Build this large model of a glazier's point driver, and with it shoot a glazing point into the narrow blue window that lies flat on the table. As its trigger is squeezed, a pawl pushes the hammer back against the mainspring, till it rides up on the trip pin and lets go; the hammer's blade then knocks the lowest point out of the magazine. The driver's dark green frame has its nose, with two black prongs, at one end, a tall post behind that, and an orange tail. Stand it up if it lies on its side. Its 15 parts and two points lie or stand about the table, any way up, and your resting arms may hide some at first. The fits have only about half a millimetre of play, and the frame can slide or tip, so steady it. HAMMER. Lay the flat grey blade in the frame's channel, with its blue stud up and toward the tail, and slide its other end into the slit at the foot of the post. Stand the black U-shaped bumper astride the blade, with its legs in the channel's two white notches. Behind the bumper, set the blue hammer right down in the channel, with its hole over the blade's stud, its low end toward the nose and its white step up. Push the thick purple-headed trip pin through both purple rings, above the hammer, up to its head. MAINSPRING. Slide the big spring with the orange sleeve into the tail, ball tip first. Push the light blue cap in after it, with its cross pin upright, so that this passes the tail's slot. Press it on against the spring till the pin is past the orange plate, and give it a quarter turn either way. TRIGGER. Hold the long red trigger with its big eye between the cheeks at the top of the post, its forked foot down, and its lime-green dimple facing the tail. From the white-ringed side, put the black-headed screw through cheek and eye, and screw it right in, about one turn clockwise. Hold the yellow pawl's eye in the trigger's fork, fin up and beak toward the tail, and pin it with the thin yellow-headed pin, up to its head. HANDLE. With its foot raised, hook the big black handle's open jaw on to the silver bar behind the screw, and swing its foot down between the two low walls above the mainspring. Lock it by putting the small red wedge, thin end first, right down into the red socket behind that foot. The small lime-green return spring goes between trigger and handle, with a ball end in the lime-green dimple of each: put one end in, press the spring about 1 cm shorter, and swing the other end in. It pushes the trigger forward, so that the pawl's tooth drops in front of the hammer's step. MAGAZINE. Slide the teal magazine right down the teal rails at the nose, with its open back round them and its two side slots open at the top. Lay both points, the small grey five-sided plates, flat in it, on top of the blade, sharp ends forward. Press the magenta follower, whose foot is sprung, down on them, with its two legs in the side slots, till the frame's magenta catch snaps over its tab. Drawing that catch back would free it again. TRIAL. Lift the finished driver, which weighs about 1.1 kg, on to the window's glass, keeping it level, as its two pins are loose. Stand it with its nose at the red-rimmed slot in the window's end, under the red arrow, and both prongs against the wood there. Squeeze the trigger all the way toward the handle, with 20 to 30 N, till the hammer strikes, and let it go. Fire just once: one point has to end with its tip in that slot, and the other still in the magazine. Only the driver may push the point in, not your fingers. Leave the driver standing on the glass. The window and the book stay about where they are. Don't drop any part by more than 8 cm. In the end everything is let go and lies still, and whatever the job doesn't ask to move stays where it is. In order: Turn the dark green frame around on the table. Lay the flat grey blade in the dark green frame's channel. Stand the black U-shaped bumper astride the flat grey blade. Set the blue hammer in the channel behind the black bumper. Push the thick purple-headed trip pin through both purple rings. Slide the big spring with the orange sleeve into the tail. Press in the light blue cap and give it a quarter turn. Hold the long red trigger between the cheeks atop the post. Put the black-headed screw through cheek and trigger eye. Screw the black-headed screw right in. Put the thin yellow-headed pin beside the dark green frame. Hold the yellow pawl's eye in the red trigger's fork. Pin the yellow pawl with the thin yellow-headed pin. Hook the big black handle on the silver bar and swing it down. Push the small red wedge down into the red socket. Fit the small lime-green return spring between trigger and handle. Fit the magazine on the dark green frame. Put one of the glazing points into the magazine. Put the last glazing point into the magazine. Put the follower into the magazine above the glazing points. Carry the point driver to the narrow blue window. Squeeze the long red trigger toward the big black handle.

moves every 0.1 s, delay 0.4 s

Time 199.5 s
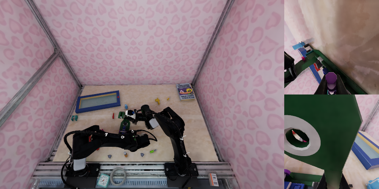C550 R465698362402517514510477597017 L476713337477565572494573432015

L486506502497499503490
L486506502497499503490
L486506502497499503490
L486506502497498503490
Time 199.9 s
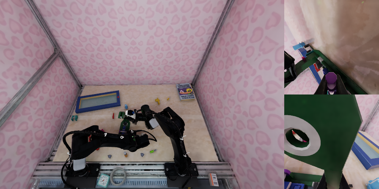C550 R465698362402517514510477597017 L476713337478565573494573432015

L485506502497498502490
L486506502497498502490
L486506502497498502490
L486506502497498503490
L486506502497498502490
L485505502497498503490
L485505502497498503490
L485505503497498504490
L485504503497498504490
L485504502497498504490
L484504503497498505490
L484504503497498505490
L484503502497497505490
L484503503497497506490
L483503503497497506490
L483503502498497506490
L484503502498498506490
L484503502498498506490
L484503502498498506490
L484503502498498506490
